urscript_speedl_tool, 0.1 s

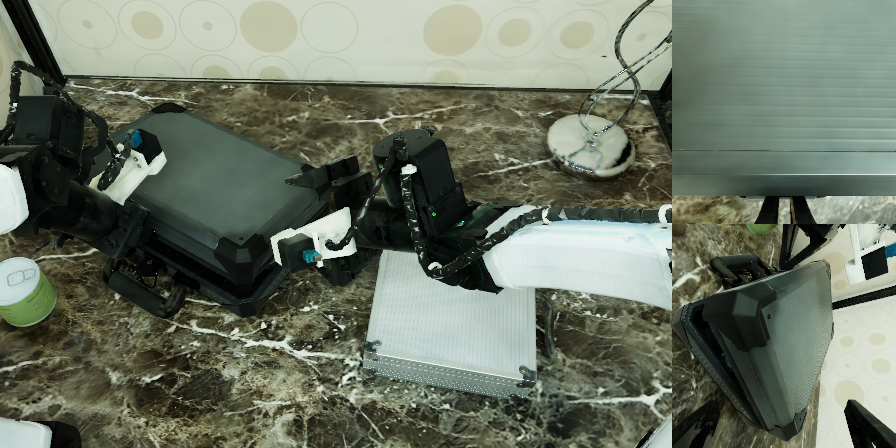R -41 561 440, -78 46 43, -17 -81 56, 94. L -258 608 452, 26 88 39, 85 -2 -52, 9. Camera 719, 0 79 61, 100 0 0

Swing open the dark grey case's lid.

speedl(in_tool([0.000, 0.000, 0.000, 0.00, 0.00, 0.00]), a=5) # right
rq_move(1) # right
speedl(in_tool([0.009, 0.002, -0.004, -0.01, -0.05, 0.00]), a=5) # left
rq_move(255) # left
